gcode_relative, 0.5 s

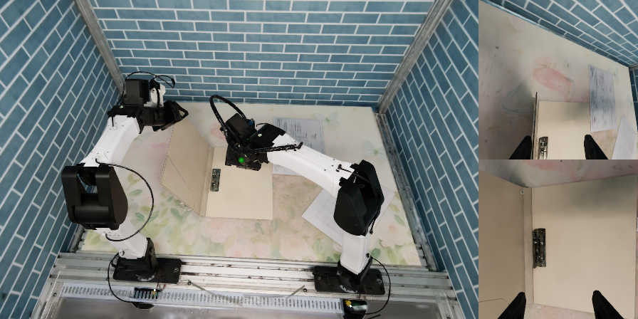R 313 36 179, 41 23 -88, 1 -97 -25, 59. L 445 242 236, 64 -43 -64, 3 -81 58, 47. Camera -181 3 906, 56 4 -82, 5 -100 -1

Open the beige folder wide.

T1 G91 G1 X22.9 Y-46.9 Z-105.0 A-11.4 B16.9 C4.8 S60.2
T2 G91 G1 X1.7 Y79.2 Z-62.6 A-4.4 B5.8 C-4.7 S32.1
